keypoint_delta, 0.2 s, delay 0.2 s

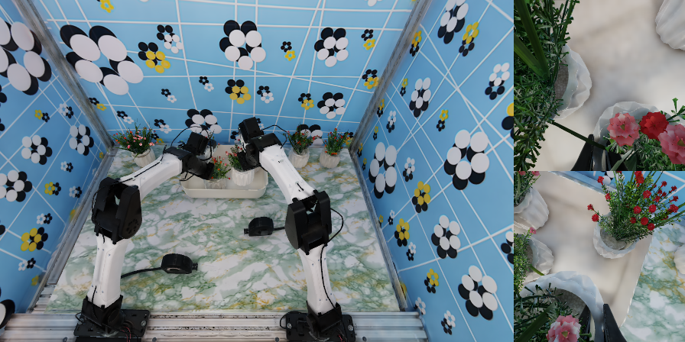R -3 703 602, -12 86 49, 92 -8 38, 12. L -180 796 627, 16 87 47, 91 5 -40, 13. Camera 873, 2 78 62, 100 -3 0

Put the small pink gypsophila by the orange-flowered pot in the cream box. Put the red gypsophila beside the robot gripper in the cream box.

R500539541501487519479490510 L501497500491496511513497500
